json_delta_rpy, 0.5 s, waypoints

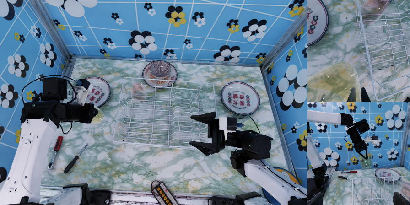R 222 -90 288, 10 98 15, 99 -10 -1, 86. L 299 274 218, 41 -35 -84, -19 -94 29, 8. Camera 10 39 865, 47 1 -88, 5 -100 1

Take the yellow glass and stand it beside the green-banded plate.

{"right": {"position": {"x": 0.3, "y": 0.1, "z": -0.7}, "rotation": {"roll": 0.0, "pitch": 0.1, "yaw": 0.0}, "grip": 0.94}, "left": {"position": {"x": 4.6, "y": 58.1, "z": -69.3}, "rotation": {"roll": 19.9, "pitch": 3.7, "yaw": -1.5}, "grip": 0.00}}
